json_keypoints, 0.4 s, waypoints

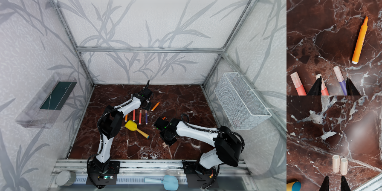R 156 -105 50, 1 1 -100, -82 -58 -1, 20. L 427 35 75, 42 -16 -90, -38 -92 -2, 39. Camera -112 59 884, 63 0 -78, 0 -100 1
{"right": {"points": [155.0, -105.9, 170.5, 172.3, -93.4, 50.7, 139.9, -116.3, 50.2]}, "left": {"points": [376.8, 53.3, 182.8, 415.5, 7.3, 74.9, 438.1, 61.8, 75.9]}}

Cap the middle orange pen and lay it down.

{"right": {"points": [155.7, -105.6, 170.1, 171.4, -94.2, 50.1, 139.7, -116.7, 50.1]}, "left": {"points": [392.3, 13.6, 176.4, 418.5, -37.2, 66.7, 450.7, 13.6, 67.3]}}
